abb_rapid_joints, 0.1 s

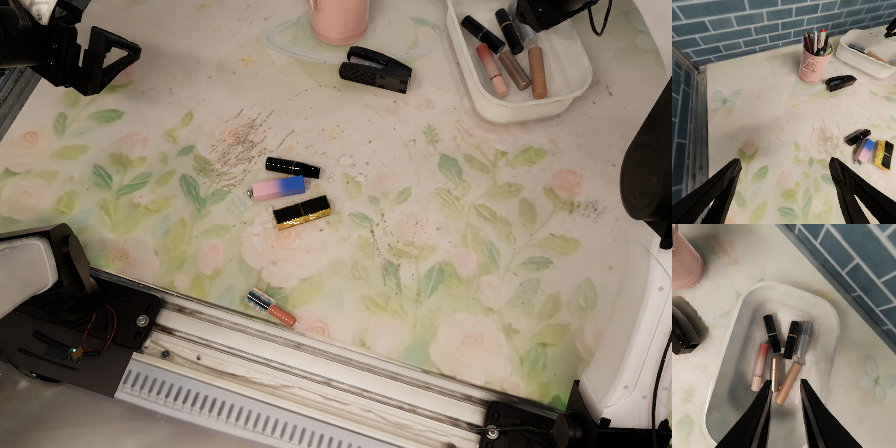R joints 16 128 116 -49 -6 -30, 525 -144 120, 43 23 -87, 69 -70 15, 31. L joints 28 55 45 -41 36 35, 268 336 187, 73 -27 -63, -34 -94 1, 92. Camera -94 -62 694, 39 12 -91, 30 -96 0
T_ROB_R: MoveAbsJ [16.0,127.6,115.7,-49.4,-6.1,-30.1], vmax, fine, tool0;
T_ROB_R: g_MoveTo 30.6;
T_ROB_L: MoveAbsJ [27.8,54.5,45.2,-41.4,36.1,34.5], vmax, fine, tool0;
T_ROB_L: g_MoveTo 91.7;

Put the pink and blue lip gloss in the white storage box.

T_ROB_R: MoveAbsJ [22.1,122.2,117.6,-63.4,-10.2,-36.8], vmax, fine, tool0;
T_ROB_R: g_MoveTo 29.5;
T_ROB_L: g_MoveTo 91.6;
